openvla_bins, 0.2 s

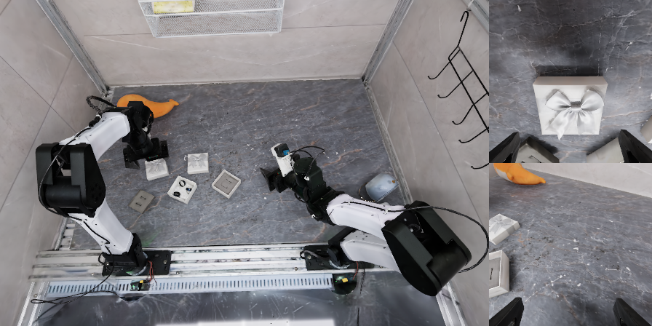R 94 5 838, -51 -43 75, 82 -50 27, 83. L -320 -1 891, 2 50 87, 96 -26 13, 94. Camera 829, -2 -49 -87

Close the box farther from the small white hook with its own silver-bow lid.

128 127 127 129 128 129 229 128 131 134 128 128 128 255
